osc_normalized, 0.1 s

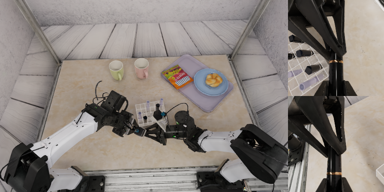R 194 12 117, 10 95 -29, 90 -21 -38, 19. L 209 64 136, 3 -59 -81, -83 44 -35, 19. Camera -83 26 873, 53 -1 -85, -3 -100 -1

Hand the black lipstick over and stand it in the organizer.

[0.000, 0.000, 0.000, 0.000, 0.000, 0.000, 0.31, 0.000, 0.000, 0.000, 0.000, 0.000, 0.000, 0.75]
